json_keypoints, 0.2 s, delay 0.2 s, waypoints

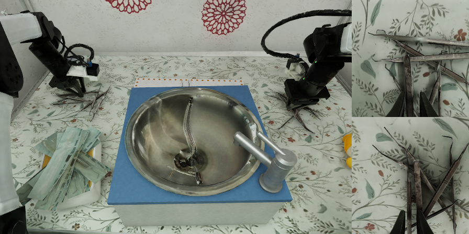R 422 -324 33, 25 1 -97, 5 -100 1, 16. L 493 360 25, 9 -26 -96, -99 3 -10, 19. Camera -71 13 486, 70 3 -72, 3 -100 -2
{"right": {"points": [391.7, -325.0, 148.7, 421.0, -306.3, 32.4, 422.9, -341.9, 32.7]}, "left": {"points": [482.2, 391.3, 140.8, 473.4, 360.9, 23.5, 512.0, 359.6, 27.3]}}

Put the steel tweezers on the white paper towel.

{"right": {"points": [387.1, -321.6, 141.8, 415.9, -303.4, 25.4, 417.7, -338.2, 25.6]}, "left": {"points": [481.7, 390.1, 135.8, 471.7, 361.1, 18.2, 509.6, 359.5, 21.6]}}
